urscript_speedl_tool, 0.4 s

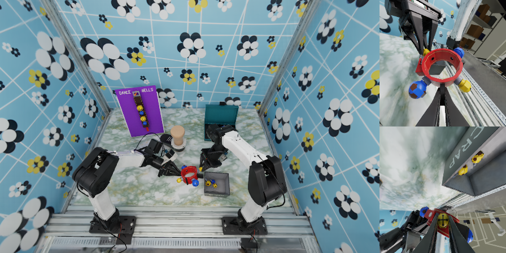R 63 744 337, -46 84 -27, 46 -3 -89, 20. L -53 765 317, 90 18 -40, -32 -33 -89, 8. Camera 880, 0 78 63, 100 0 0

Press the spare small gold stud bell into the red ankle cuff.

speedl(in_tool([-0.030, 0.009, 0.005, -0.06, -0.13, 0.05]), a=5) # right
rq_move(255) # right
speedl(in_tool([0.000, 0.001, 0.000, 0.00, 0.00, 0.00]), a=5) # left
rq_move(255) # left
